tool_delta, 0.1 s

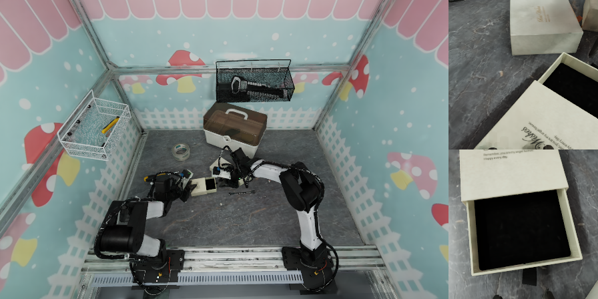R -9 853 457, -68 74 -3, -4 1 100, 23. L -157 838 442, 57 49 66, 75 0 -66, 27. Camera 887, 0 78 62, 100 -1 0

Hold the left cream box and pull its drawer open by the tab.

R495501458491494510501 L526502481499497499499
